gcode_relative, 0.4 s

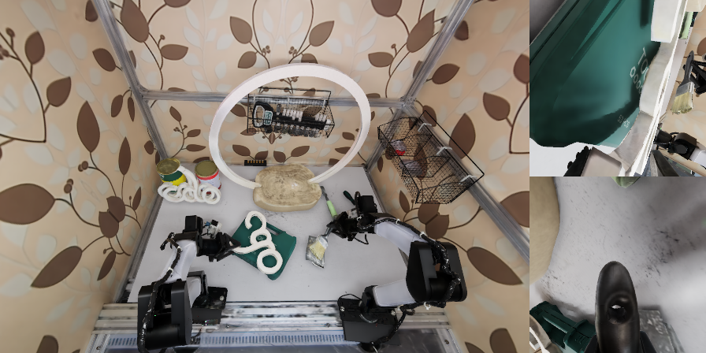R 292 -199 75, 29 50 -82, -55 -61 -57, 25. L 164 195 91, 29 -78 -56, 27 -50 83, 41. Camera -176 90 909, 66 1 -75, 7 -100 4

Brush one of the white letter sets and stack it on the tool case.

T1 G91 G1 X0.0 Y0.0 Z0.0 A0.0 B0.0 C0.0 S14.3
T2 G91 G1 X-20.4 Y13.7 Z7.5 A7.6 B3.1 C-5.2 S54.7
